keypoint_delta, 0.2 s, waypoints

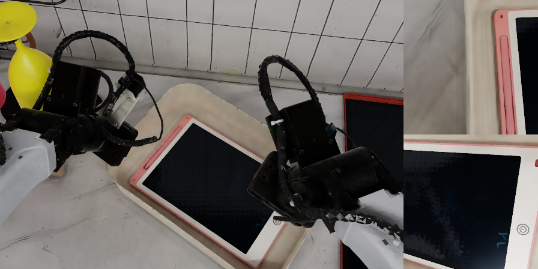R 118 643 271, -15 93 33, 82 30 -48, 43. L -130 690 400, 35 82 45, 80 -1 -60, 3. Camera 766, 1 86 51, 100 -1 0

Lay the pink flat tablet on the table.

R496544526488520470539508426 L500500500498500503505500497
